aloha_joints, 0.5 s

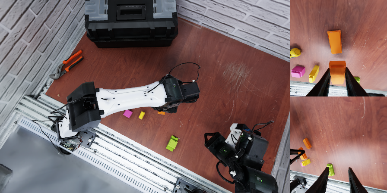R joints 8 63 43 -49 -13 27, 231 -238 107, 31 27 -91, -25 -90 -35, 44. L joints -49 124 103 -68 -1 -62, 279 -13 63, 0 0 -100, 23 -97 0, 31. Camera 143 3 754, 20 10 -97, 44 -90 -1
[-0.860, 2.167, 1.805, -1.190, -0.018, -1.088, 0.34, 0.132, 1.105, 0.750, -0.857, -0.235, 0.465, 0.49]

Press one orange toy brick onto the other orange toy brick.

[-0.834, 2.171, 1.823, -1.212, -0.011, -1.154, 0.00, 0.132, 1.105, 0.751, -0.857, -0.235, 0.465, 0.49]
